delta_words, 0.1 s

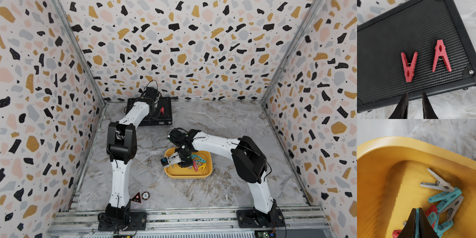R 26 836 383, -17 98 -5, -34 -1 94, 4. L -144 775 679, -3 86 51, 96 16 -22, 22. Camera 879, 1 77 64, 100 -2 0

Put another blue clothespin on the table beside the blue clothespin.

R right 19 up 67 away 5 tipaway 1 cw 8 close 4 L right 23 up 21 near 30 tipnear 1 cw 10 tipleft 4 close 4
